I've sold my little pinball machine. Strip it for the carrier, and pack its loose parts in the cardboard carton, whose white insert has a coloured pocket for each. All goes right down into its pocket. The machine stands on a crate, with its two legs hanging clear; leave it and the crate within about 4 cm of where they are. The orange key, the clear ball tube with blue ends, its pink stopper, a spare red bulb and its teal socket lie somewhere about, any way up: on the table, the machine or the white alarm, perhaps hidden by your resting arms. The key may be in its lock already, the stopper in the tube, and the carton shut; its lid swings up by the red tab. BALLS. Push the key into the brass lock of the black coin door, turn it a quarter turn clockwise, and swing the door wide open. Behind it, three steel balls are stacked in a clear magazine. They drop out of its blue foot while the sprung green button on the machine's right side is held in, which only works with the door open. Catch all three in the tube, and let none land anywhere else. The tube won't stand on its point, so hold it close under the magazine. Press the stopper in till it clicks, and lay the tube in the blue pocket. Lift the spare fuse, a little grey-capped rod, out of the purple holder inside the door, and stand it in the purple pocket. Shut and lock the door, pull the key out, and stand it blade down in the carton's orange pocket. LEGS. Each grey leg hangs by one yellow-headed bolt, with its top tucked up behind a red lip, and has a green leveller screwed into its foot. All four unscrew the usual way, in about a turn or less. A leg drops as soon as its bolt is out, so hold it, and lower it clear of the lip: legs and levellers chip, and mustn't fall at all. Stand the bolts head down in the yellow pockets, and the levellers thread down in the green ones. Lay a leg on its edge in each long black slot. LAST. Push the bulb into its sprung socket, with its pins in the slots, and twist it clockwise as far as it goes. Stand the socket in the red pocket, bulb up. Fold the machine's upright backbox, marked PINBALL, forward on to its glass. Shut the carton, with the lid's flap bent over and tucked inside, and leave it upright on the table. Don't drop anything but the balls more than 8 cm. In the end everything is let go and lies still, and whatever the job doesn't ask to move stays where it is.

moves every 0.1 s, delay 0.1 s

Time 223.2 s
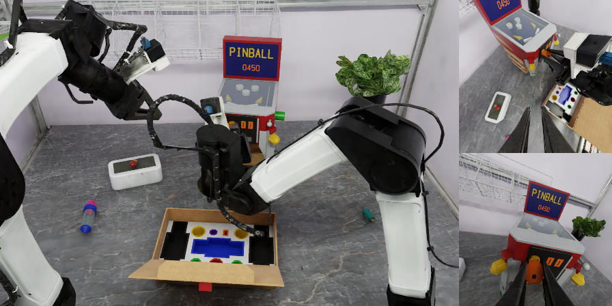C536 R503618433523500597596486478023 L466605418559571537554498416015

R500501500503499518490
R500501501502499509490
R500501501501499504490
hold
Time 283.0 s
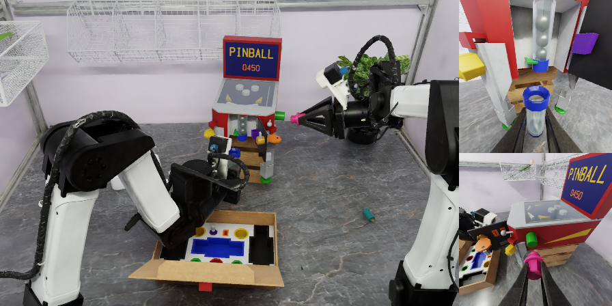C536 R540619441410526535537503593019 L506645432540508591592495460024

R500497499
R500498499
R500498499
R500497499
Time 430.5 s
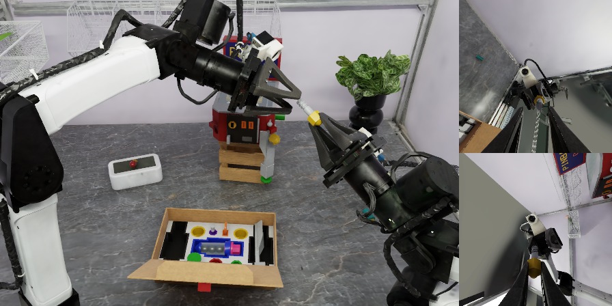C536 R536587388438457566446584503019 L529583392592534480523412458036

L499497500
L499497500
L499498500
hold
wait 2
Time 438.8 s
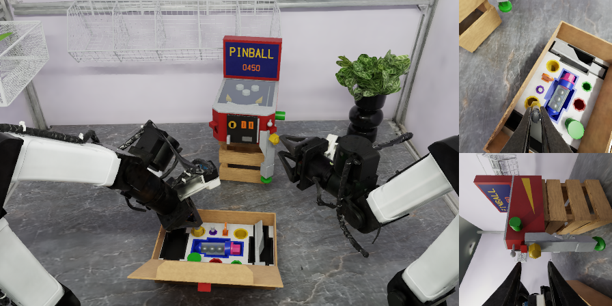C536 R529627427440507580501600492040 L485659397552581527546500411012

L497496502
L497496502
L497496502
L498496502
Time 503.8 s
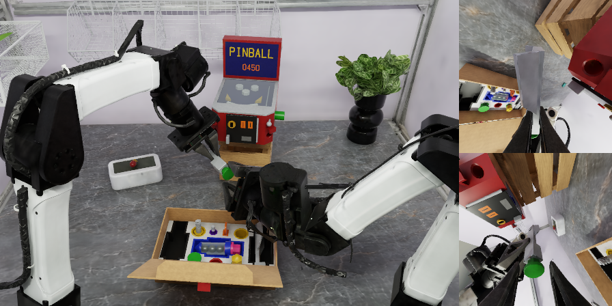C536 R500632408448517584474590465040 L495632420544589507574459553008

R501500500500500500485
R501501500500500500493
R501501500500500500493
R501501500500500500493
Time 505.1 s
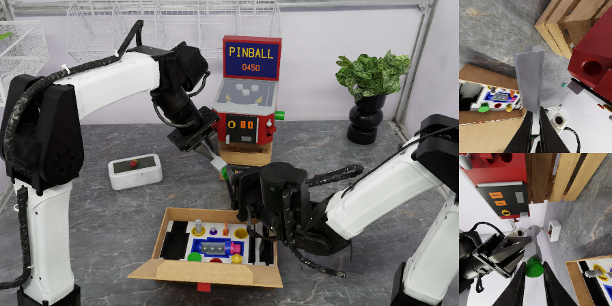C536 R501631408451517585515598489027 L495632420544589507574459553008

R501501498541492426490
R501502498542492425490
R501503497542492423490
R501504497542492423490 L501501498
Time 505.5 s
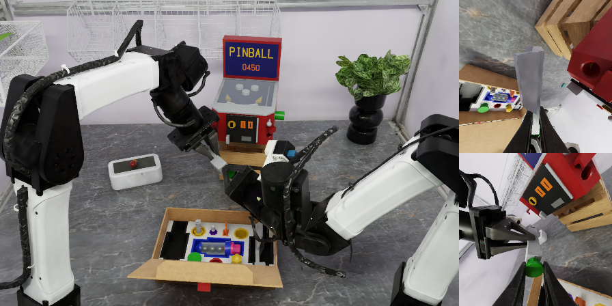C536 R501630408454514588571565527027 L495631420544589507574459553008

R501505496542492422490 L501501498
R502505496542492422490 L500501497
R502506496542493422490 L500501497
R503506497542493422490 L500501496
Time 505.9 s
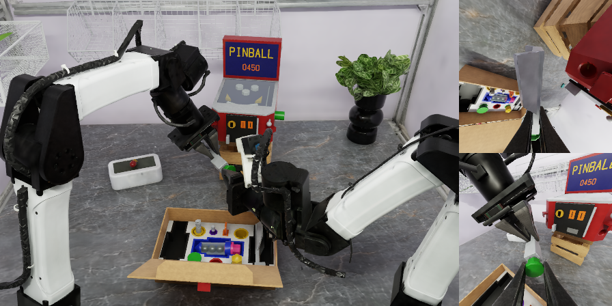C536 R500629408455509589588490546027 L495631421545589508574458553008

R503506497542493422490 L500501496
R503506497542494422490 L499501497
R503506497542494422490 L499501497
R503505497542494422490 L499501498
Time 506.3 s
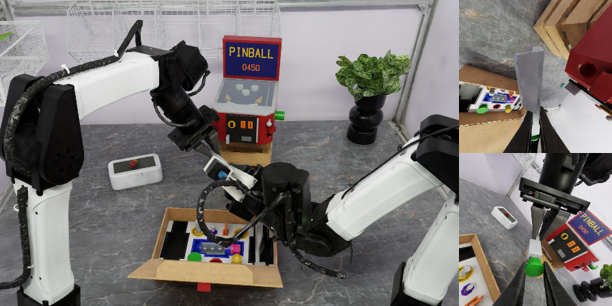C536 R499629407452505588551420532027 L495631421545589508574458553008

R504505498542494422490
R504505498542494422490
R504505497542494422490
R504505497530496443523
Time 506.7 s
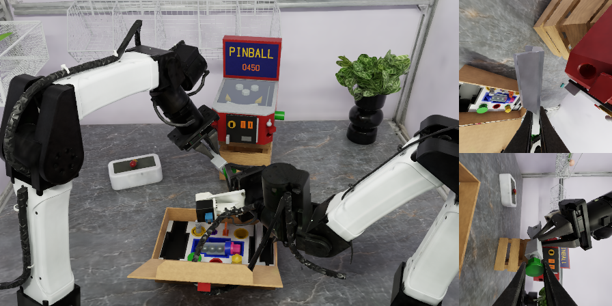C536 R499630407449503586493400500027 L495631421545589508573458553008

R504504498519498463523
R505503499509500480515
R504501498504500489500 L502499503
R503501498502501494500 L502499503
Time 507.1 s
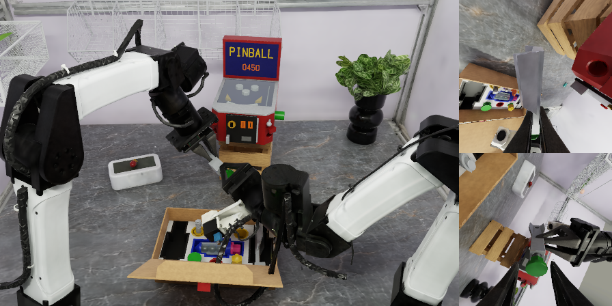C536 R499631406447505585458412479048 L494632419544590505575460553008

R503499498501501497500 L502499503
R503499499491503515500 L502499503
R502499498481504533500 L502499503
R500500498472505548500 L501499503
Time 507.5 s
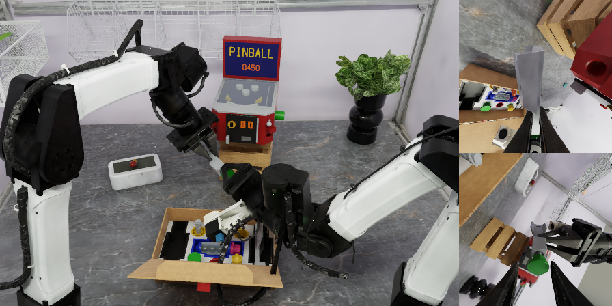C536 R500631407448506585459411481048 L494632419544590506575460553008

R500501498468506556500
R499500498466506561500
R499500498465506563500
R499500498464506564500
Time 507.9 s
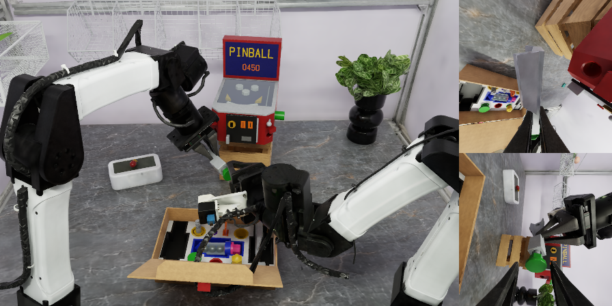C536 R501631407452506587512402514048 L495632420544589507574459553008

R499499498464507565500
R498498499464507565500
R498498499464507565500
R498498498473505549500
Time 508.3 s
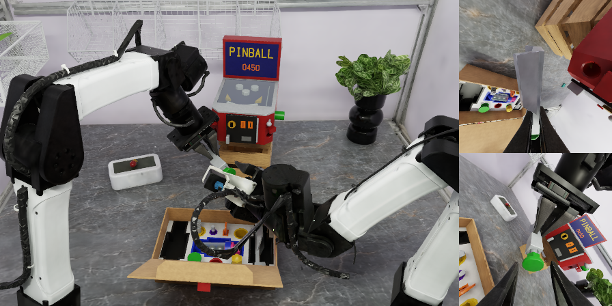C536 R501631407455508589564434539048 L495632420544589507574459553008

R498498498483503532500
R498498498491501518500
R498498498495500511500
R498498498497500507500
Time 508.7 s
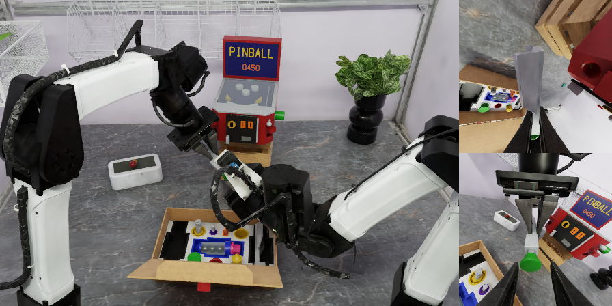C536 R502631407456510589578455543048 L495632420544589507574459553008

R498498498498499506500
R498498498499499504500
R498498499
R498498499
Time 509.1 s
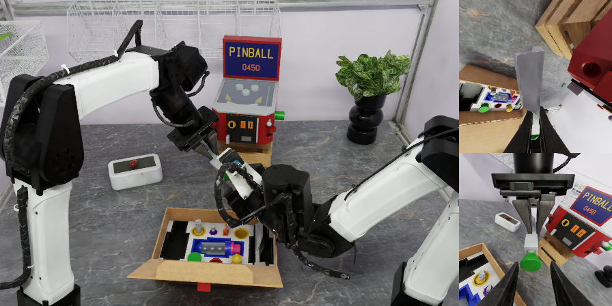C536 R502631407456510589580460544048 L495632420544589507574459553008

R498498499
hold
hold
hold
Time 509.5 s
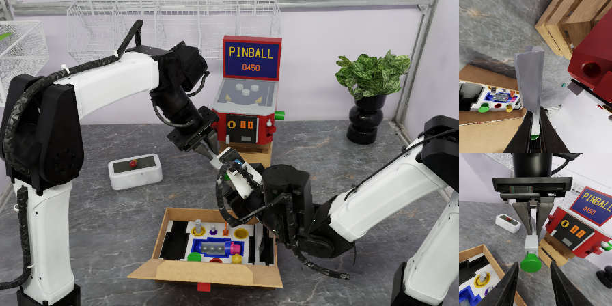C536 R501630407456509589581461544048 L495632420544589507574459553008

R499500500500500499470
R500501500500500499470
R500501500500500499484
R501500501500501499492
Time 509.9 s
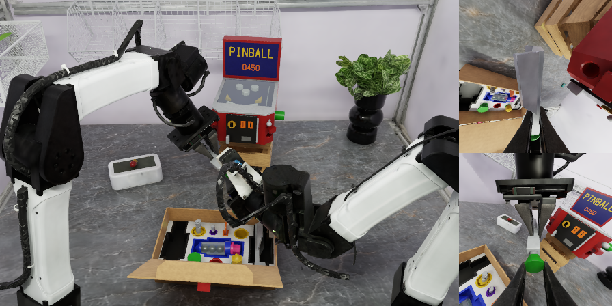C536 R501630406455509589580461545027 L495631420545589507574459553008

R501500501500501499492
R501501501500501499492
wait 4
R501500501511498480490
R501500501522496460490
R501500500531495444490
R501501500536494436490
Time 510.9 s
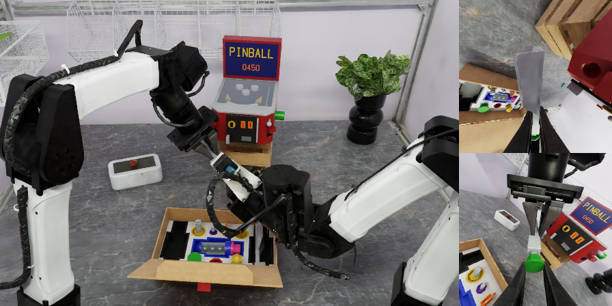C536 R501630406454508589570441541027 L495632420545589507574459554008

R501501500539493431490
R501501500540493429490
R501502500540493428490
R501503499540493426490
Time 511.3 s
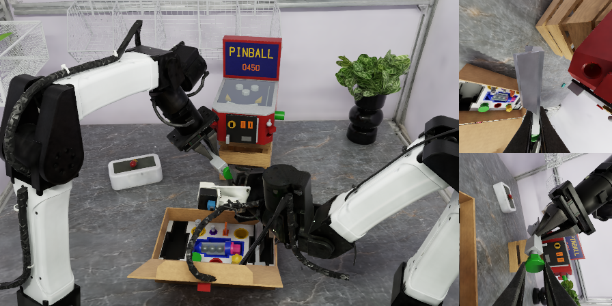C536 R500630406452504587517402514027 L495632420545589507574459554008

R501504499529495445490
R502505500518497464490
R502506500509498480490
R502506501504499488490
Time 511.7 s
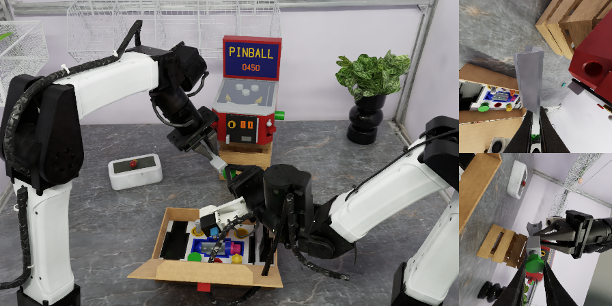C536 R500629405448504586468406485027 L495632420545589506574459553008

R502506501501500492490
R502506501500500495490
R501506500499500496490
R501506500
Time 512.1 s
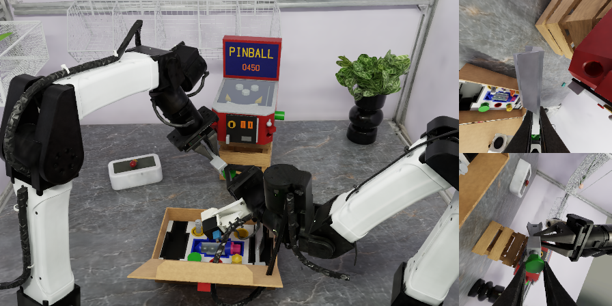C536 R500629405448504585464408482027 L495632420545589506574459553008

R501506500
R501506500
R500506500
R500506500
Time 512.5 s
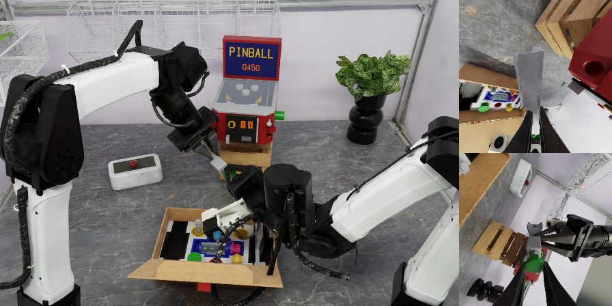C536 R500629405448504585463409482027 L495632420545589506574459553008

R500505500
R500505500
R501506500
R501505500
R501504497
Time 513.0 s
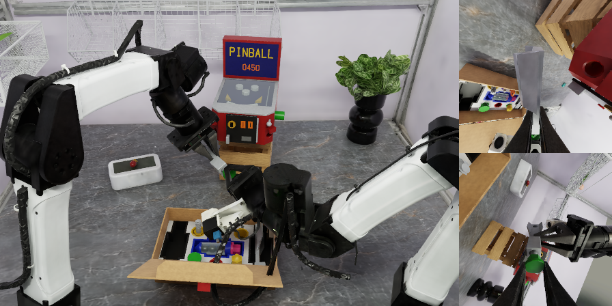C536 R500630405448505585463409483027 L495632420545589506574459553008

R501503494499499500490
R502503493
R504502491
R506503490 L502499502
R506503491 L502499502
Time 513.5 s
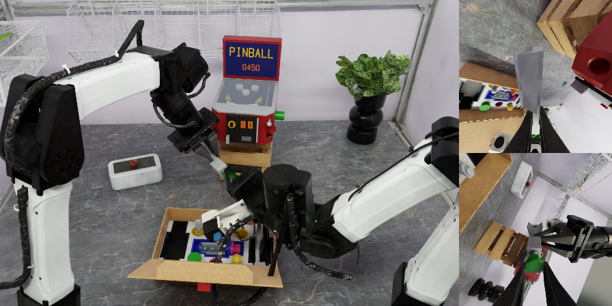C536 R500630404448506585463409483027 L495632419544590505575460553008

R506502491 L500498505
R506502490 L499498506502499499493
R506502491 L498498506503499499493
R506502490 L498498506503499499493
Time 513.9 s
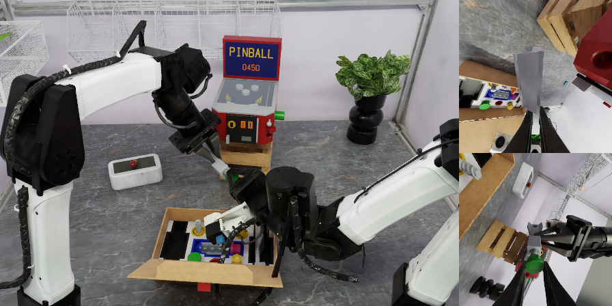C536 R501630402448506585462409483027 L496632418544590504575461553008

R506501491 L499498505
R505500491 L500496503
R503500494 L501496501
R500491497502500505490 L503497494
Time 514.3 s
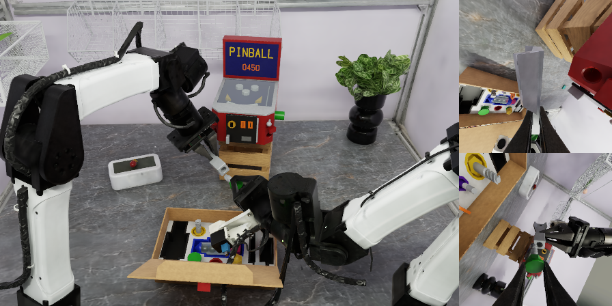C536 R504634400449511585457411485027 L494632422543590509574459553008

R497481498503499509490 L505498490497502499493
R496478498504499511490 L504499489497502499493
R495478498504499511490 L503498491497502499493
R496478499504499511490 L502499491497501499493
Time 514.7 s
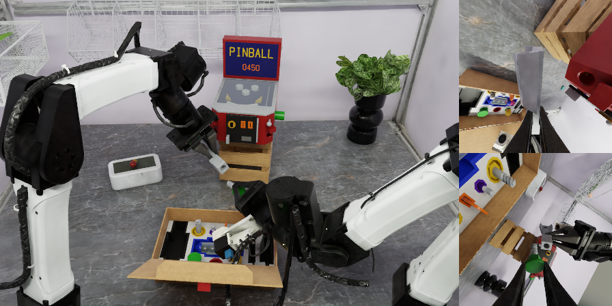C536 R504636399449514585454412486027 L494632422544589510574458553008

R497479500504500510490 L502499492
R498482500503500509490 L502499494
R498486500502500507490 L501500496
R499491500501500505490
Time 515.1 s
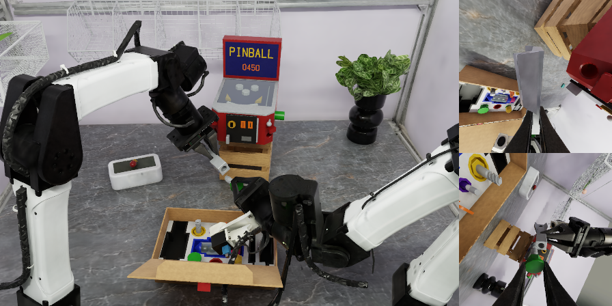C536 R503632399448508585460410484027 L495631420545589508574458553008

R499495500
hold
hold
hold
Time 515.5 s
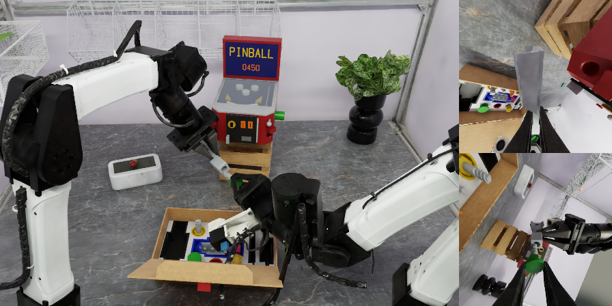C536 R503630399448506585463409483027 L495631420545589508574458553008

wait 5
R509500491496504501490
R518500482492507503490
R522502484487512506490 L494505488500507506493
R525508493483517506490 L487510475501514511493
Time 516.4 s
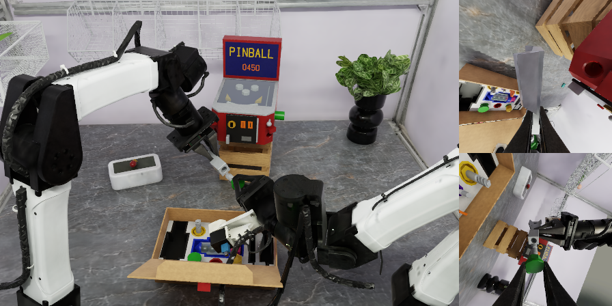C536 R505627395449506586467406487027 L495632420545589507574459554008

R524516501480520503490 L480514465501519515493
R523515502479520504490 L475513461501522518493
R524513500480520505490 L472512462502523519493
R526514499480520506490 L470513463503523519493
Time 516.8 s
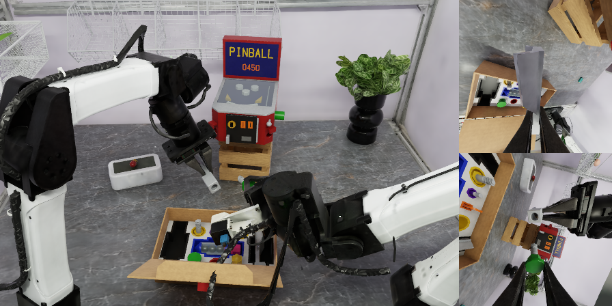C536 R510628394462519591475404509027 L491636410535594500586469541008

R527514499480520505490 L468515462502524520493
R528514500479521505490 L468514463502524520493
R528514499479521505490 L468513464502524520493
R528516498479520505490 L467514464502524521493
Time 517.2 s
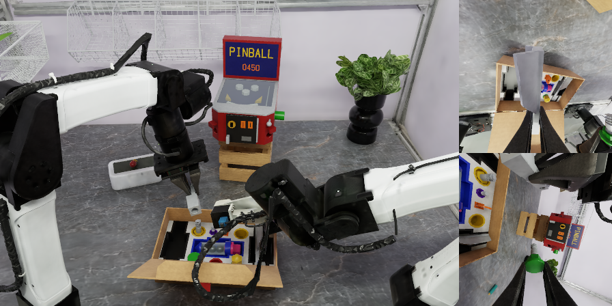C536 R515628394477535591491406533027 L483641396517598494597484517008

R529518497479520504490 L470516469507520515493
R529518496478519504490 L474518475512517509493
R526516495477519505490 L482517488518511499493
R526515495477519505490 L493514502522507491493
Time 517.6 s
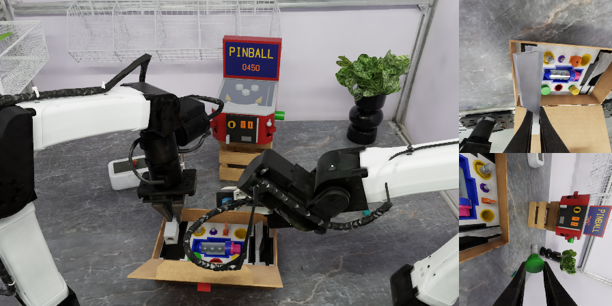C536 R521630394488548587504413549027 L475646384506600496600494500008

R525514494477519505490 L501508512518504492493
R525514492477518505490 L506503516513502495493
R525514491477518505490 L508499517509501498493
R524514491476518505490 L504501512506501500493
